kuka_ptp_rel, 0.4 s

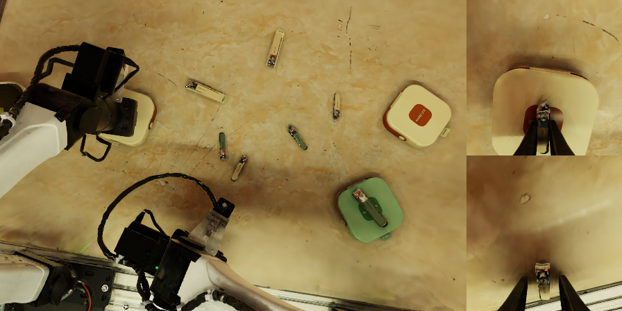R joints 77 117 79 -51 1 98, 82 58 14, 0 0 -100, -38 -93 0, 32. L joints -12 95 54 -34 -4 -12, 324 250 42, 26 1 -97, 0 -100 -1, 11. Camera 150 0 767, 18 3 -98, 16 -99 0

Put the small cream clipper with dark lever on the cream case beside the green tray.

R: GRIP(0.0)
L: PTP_REL {A1 -0.01, A2 0.13, A3 0.00, A4 0.21, A5 0.05, A6 0.05}
L: GRIP(23.8)
